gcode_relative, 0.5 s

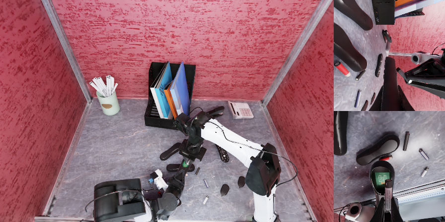R 244 -28 146, -20 11 -97, -50 -87 1, 9. L 205 2 109, 87 -47 -13, 12 -6 99, 20. Camera -111 81 910, 65 -1 -76, -1 -100 1

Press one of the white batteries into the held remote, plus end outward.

T1 G91 G1 X1.4 Y-1.0 Z-7.8 A-0.3 B-0.1 C0.0 S0.0
T2 G91 G1 X0.0 Y0.0 Z0.0 A0.0 B0.0 C0.0 S0.0
